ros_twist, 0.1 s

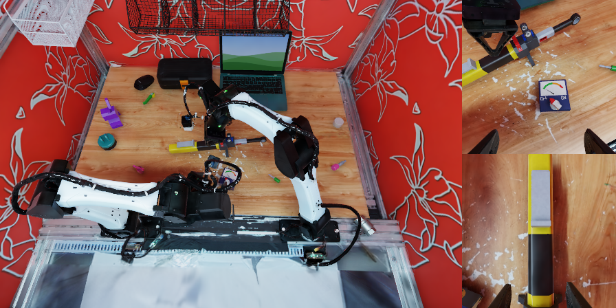R 308 54 99, -3 37 -93, 100 6 0, 48. L 117 24 157, 70 -26 -66, -38 -92 -5, 78. Camera -154 -33 869, 46 0 -89, 2 -100 1

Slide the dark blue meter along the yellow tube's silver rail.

right_twist: {linear: {x: 0.000, y: 0.000, z: 0.000}, angular: {x: 0.00, y: 0.00, z: 0.00}}
right_gripper: {position: 0.049}
left_twist: {linear: {x: -0.072, y: -0.110, z: -0.023}, angular: {x: 0.02, y: -0.19, z: -0.01}}
left_gripper: {position: 0.078}
